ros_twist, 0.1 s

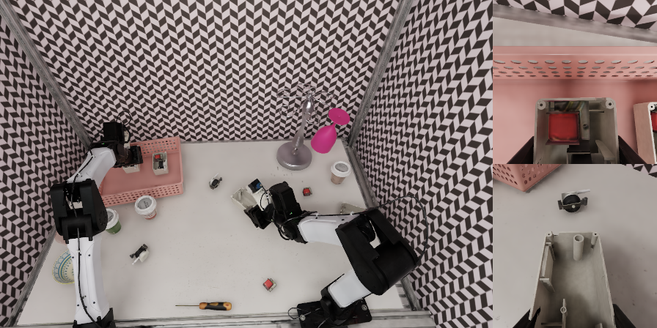R 335 -125 79, 64 50 -58, 60 -80 -1, 56. L 618 311 74, 59 4 -80, 8 -100 1, 56. Camera -147 -36 874, 64 -9 -76, -14 -99 0

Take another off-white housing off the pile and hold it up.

right_twist: {linear: {x: -0.100, y: 0.145, z: -0.083}, angular: {x: 0.21, y: -0.20, z: 0.76}}
right_gripper: {position: 0.015}
left_twist: {linear: {x: -0.003, y: 0.004, z: -0.001}, angular: {x: 0.00, y: 0.00, z: 0.00}}
left_gripper: {position: 0.069}
